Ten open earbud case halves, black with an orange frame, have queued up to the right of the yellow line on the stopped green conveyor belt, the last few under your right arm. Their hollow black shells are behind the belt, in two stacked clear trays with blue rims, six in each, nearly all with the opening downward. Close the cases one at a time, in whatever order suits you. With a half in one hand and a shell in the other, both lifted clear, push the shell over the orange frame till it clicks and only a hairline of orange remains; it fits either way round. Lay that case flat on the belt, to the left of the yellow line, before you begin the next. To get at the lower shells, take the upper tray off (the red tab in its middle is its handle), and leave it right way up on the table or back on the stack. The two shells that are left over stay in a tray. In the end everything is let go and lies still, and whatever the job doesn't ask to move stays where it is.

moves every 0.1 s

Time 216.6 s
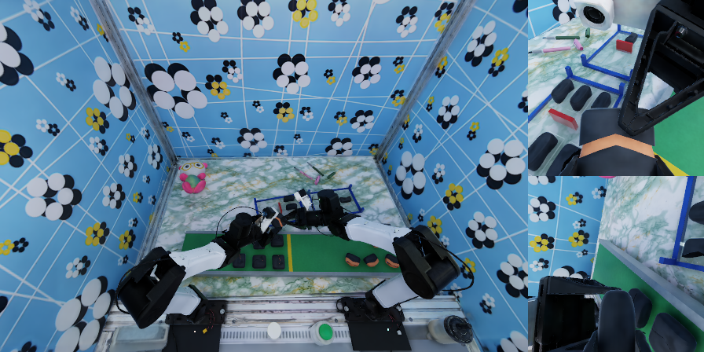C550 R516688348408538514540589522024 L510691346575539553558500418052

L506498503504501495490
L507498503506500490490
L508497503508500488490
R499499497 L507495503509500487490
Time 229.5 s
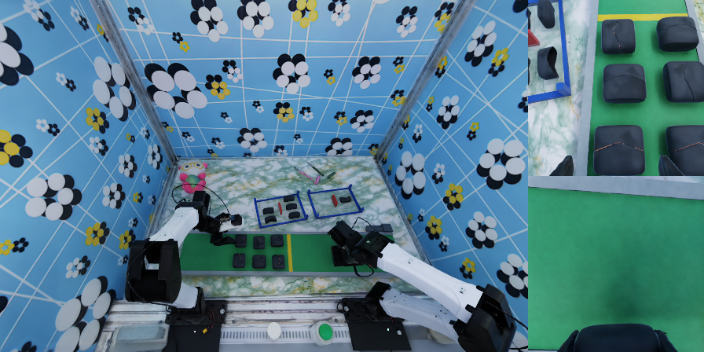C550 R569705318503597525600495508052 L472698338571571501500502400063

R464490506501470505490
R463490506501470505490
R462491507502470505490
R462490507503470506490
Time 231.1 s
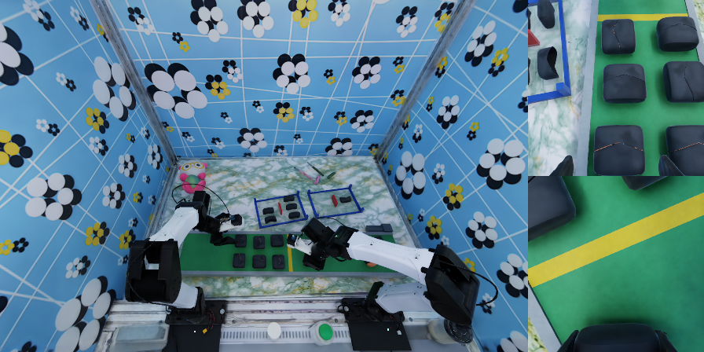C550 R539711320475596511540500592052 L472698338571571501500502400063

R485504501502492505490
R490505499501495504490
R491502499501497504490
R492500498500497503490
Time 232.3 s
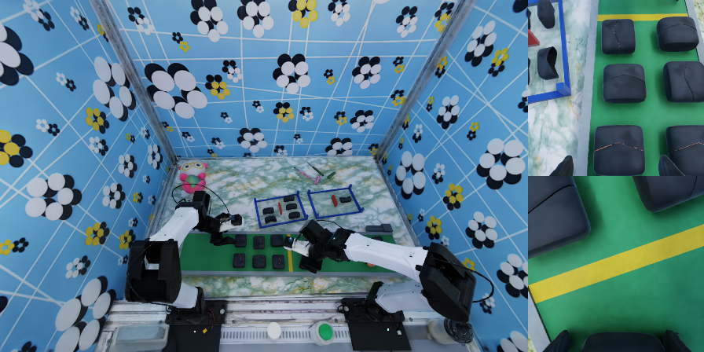C550 R536713320470595511534500594068 L472698338571571501500502400063

R499472500 L506500497500502501500
R498457501 L513500493500503501500
R498461502 L512500494500503501500
R498466509500498500500 L519501490500504502500
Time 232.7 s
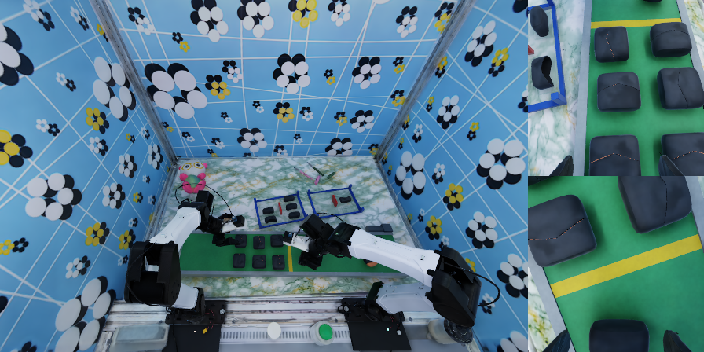C550 R534705321468594513534499594068 L475698336571571499496502400063

R499474514497497497500 L524503487499504502500
R493477527496495497470 L532504483499506503500
R490481535496493497470 L535506481498506504500
R494489526496493497485 L525509486498503504500
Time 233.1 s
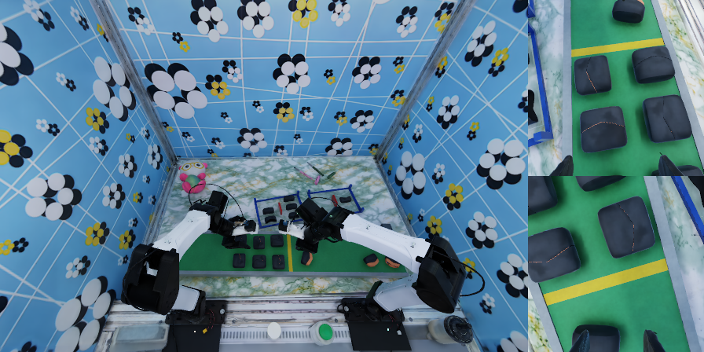C550 R530698330469595509530501595039 L486696331571570492485503401063

R493494525496491497500 L523510489498501504500
R492495528496490498500 L524510489498501504500
R490496533497491499500 L527509489499502504500
R489499536497490499500 L530509488499502504500
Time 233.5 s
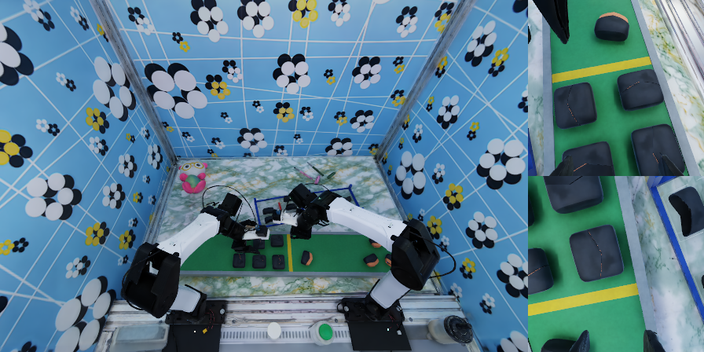C550 R525698341470595503522503597039 L495696326569571486479502402063

R488500534497489499500 L531509491500502504500
R486502536497488500500 L533509493500502503500
R492501523497491500500 L523509499500499503500
R493503521497490500500 L526508503500499503500
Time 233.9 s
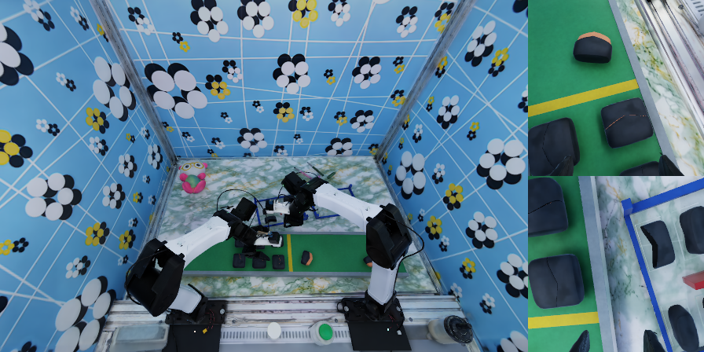C550 R520700352470595499512505599039 L504698321567571481473499404063

R491504523498489500500 L532506504501499502500
R486506533498488500500 L540507502502501502500
R492506524498491500500 L530507502
R492508520498491500500 L532507505502499501500
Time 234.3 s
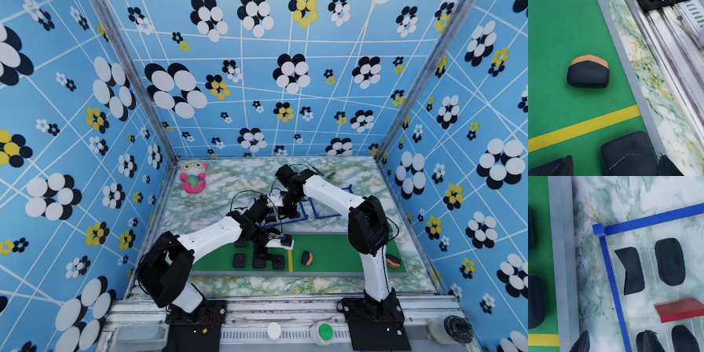C550 R514702362469595498503504600039 L513698319566572477469498405063

R490508519498489500500 L537508507502499500500
R485509526499488500500 L543509507502500500500
R491509519498491500500 L535508505
R497509511498492499500 L530507507
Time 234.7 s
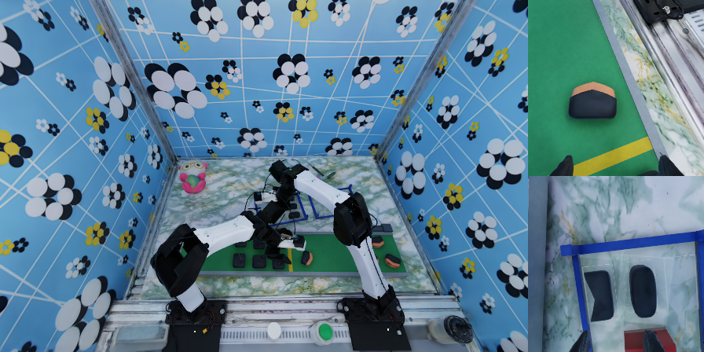C550 R508707371468595495491502600039 L524700319565571474466497406063

R499506507498493499500 L526507508503498500500
R496504510499494500500 L527508508503498500500
R497505509499495500500 L525509507
R499506505498496499500 L521508506503498500500
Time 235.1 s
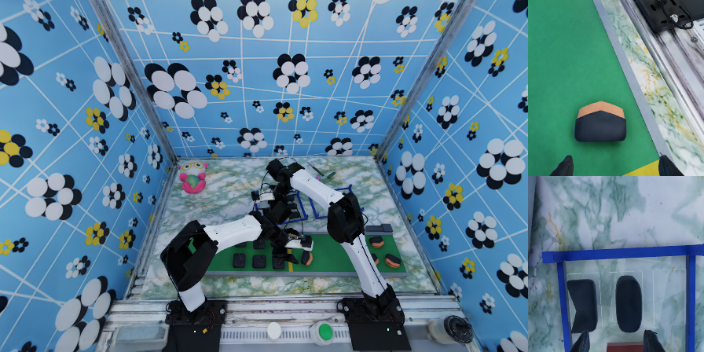C550 R505709374468594495485500599039 L530702319565571473465497406063

R501505503498497499500 L518506507503498500500
R501503503498497500500 L517506507503498500500
R502503503498497500500 L516506506503498500500
R501502504498498500500 L516507505503498500500
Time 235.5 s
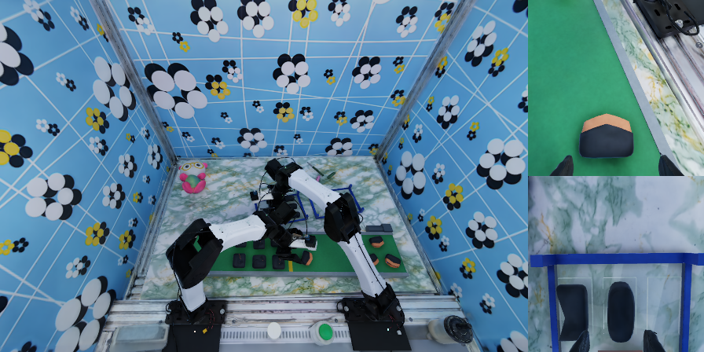C550 R504710376467594495482499598039 L533702319565571473464497407063

R501503504498498499500 L515507505503498500500
R503502502497499499500 L513506506503498500500
R505502499497499499500 L510505507503498500500
R507501497496500499500 L508505506503498500500
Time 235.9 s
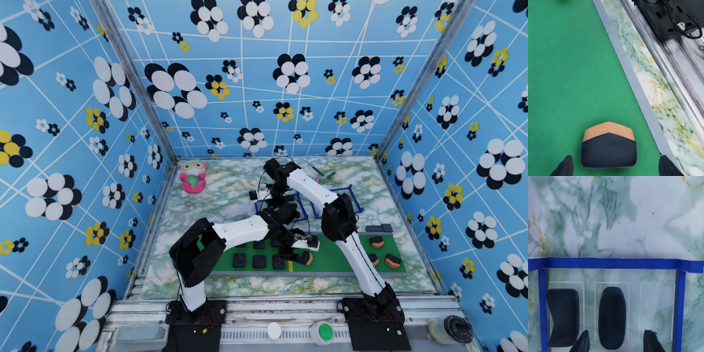C550 R502711377467594495480498598039 L535702319565571472464497407063

R507500497497500499500 L508505506503498500500
R507500498497501499500 L507505505503498500500
R507500498497501499500 L507505506503498500500
R506500498497501499500 L506504505502498500500
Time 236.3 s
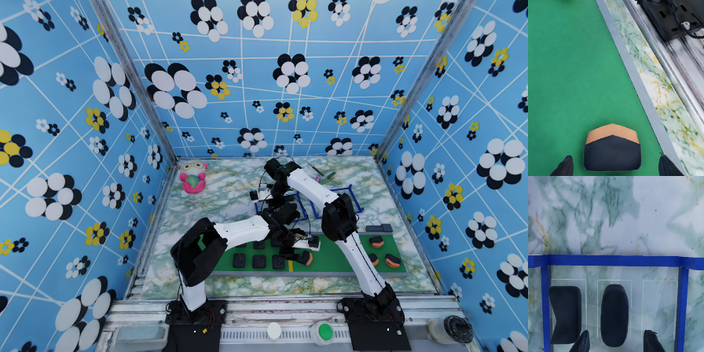C550 R504711377467594494480500598039 L536703320565571474465498406063

R504500499 L504503504
L503501502
hold
hold
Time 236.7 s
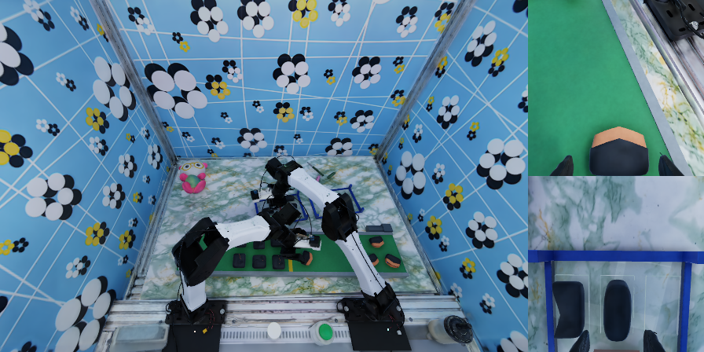C550 R504711377468594492480501598039 L537704321566571475466499406063

hold
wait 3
R500506500500501500500 L500506498
R500512500500502500500 L500511497
R501512500 L500511497
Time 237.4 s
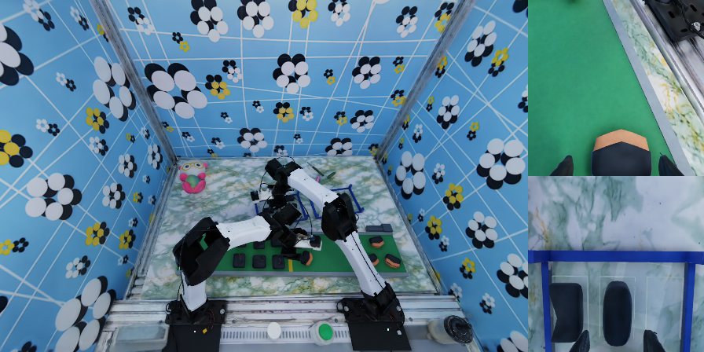C550 R505713377468594492480502598039 L538704321566571476466500406063

R500511500 L498514497
R499507502 L496517496
R499507502 L495519496
R500507501 L494519496
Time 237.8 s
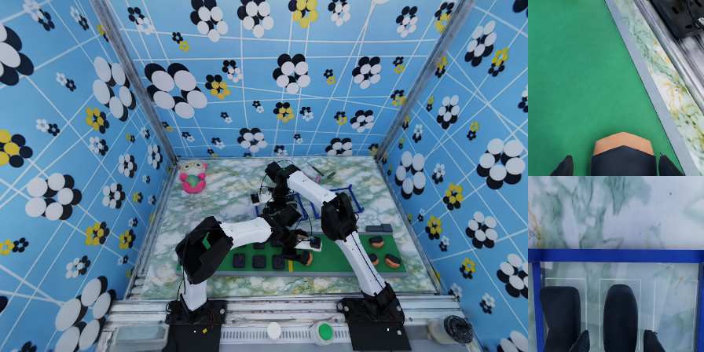C550 R505717376468594491480502598039 L539707321567571476466500406063

R499505502 L495517496
R499506501 L495515496
R500505501 L495513496
R500503500 L495512496
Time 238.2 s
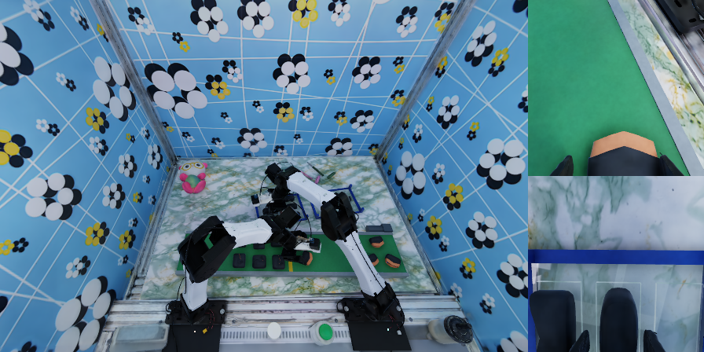C550 R505719377468594492480502598039 L539710321567570476466500406063

R500502501 L495511496
L495510496
L494510496
L494509496
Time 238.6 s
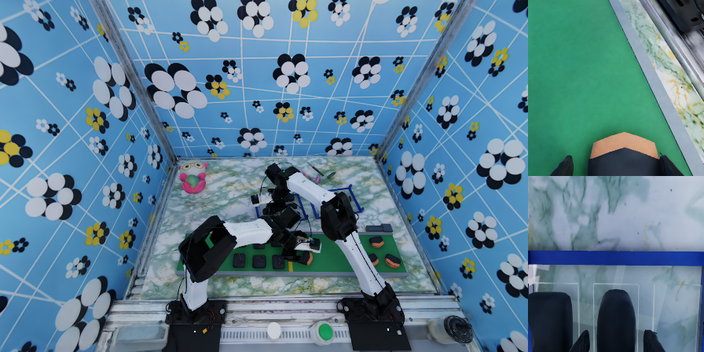C550 R504719377468594492480501598039 L539710321567570476466501406063

L494509495
L494509495
R500496500 L495508496
R500494501 L497504498
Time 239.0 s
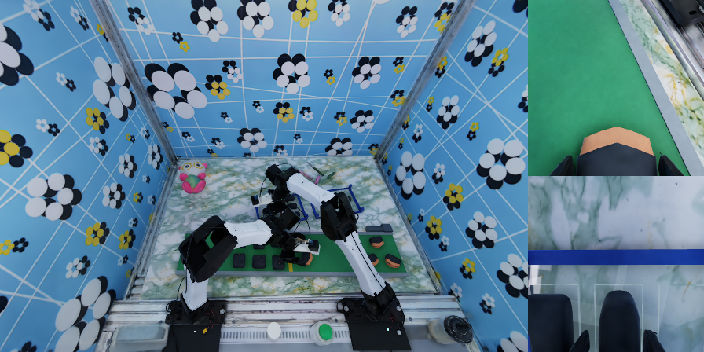C550 R505721377468594492481502598039 L538712320566571475466499406063

R500495501
R500495501
R500495501
R500495501
R500495501
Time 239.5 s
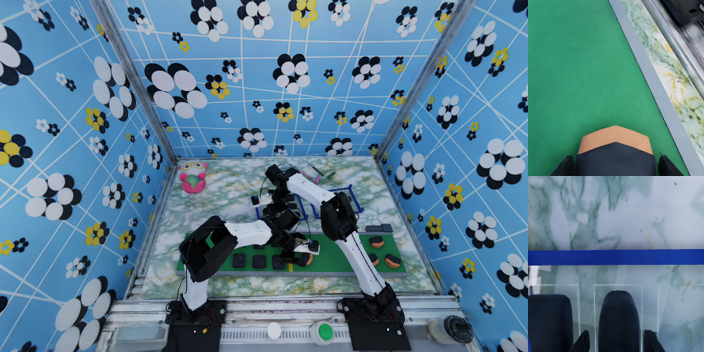C550 R505721377468594492482502598039 L538712320566571475466499406063

R500495501
R500494501
R500494501
R500495501
R501497501
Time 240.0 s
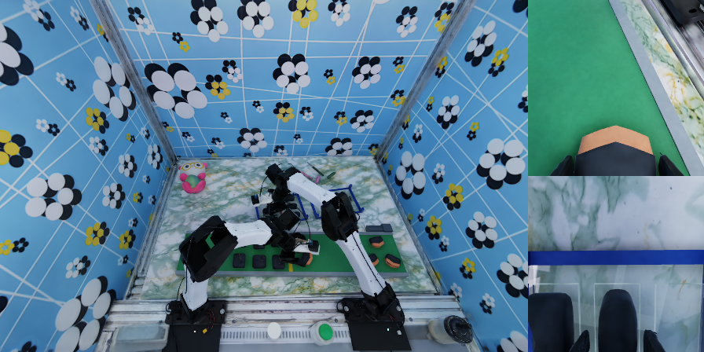C550 R505719377467594493482501598039 L538712320566571475466499406063

R501498500
R500498501
R500498501
R500498501
R500498501
R500498502
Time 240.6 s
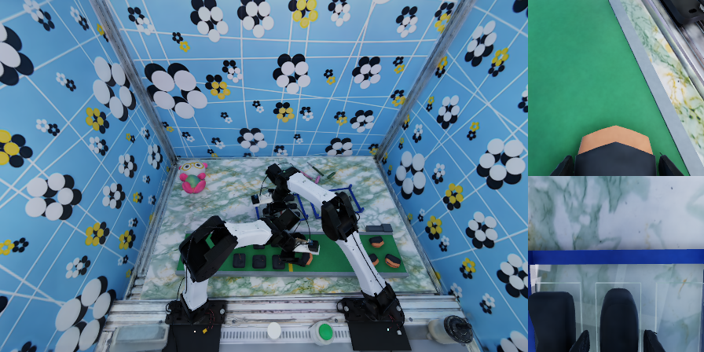C550 R505719377468594492482502598039 L538712320566571475466499406063

hold
hold
hold
R501502500
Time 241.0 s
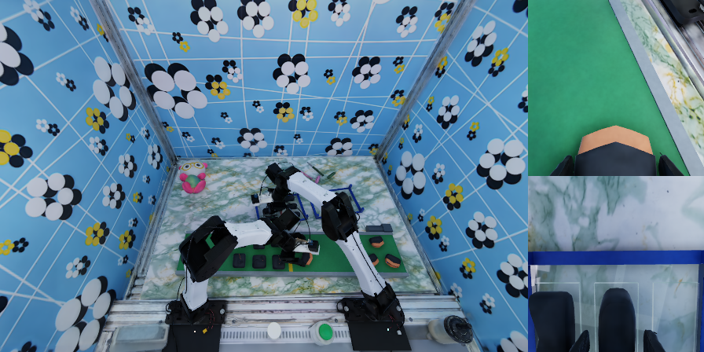C550 R504718377467594493482501598039 L538712320566571475466499406063

R501502500
R501502500500500499473 L500500500501501500475
R501502500500500499473 L500500500501501500475
R500502500500500500486 L500500500500501500486
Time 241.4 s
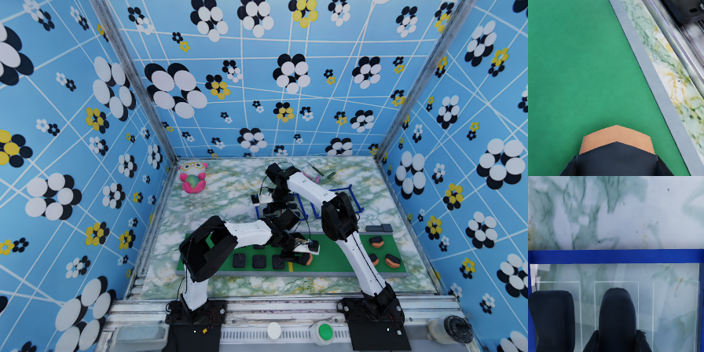C550 R505718377468594493482501598024 L538712320566571475466499406052

R500502500500500500489 L500500499500501500486
R500502500500500500489 L500500499500501500486
R500502500500500500489
R500496500 L500494500
R500491500 L500488500
R500481500 L501479500
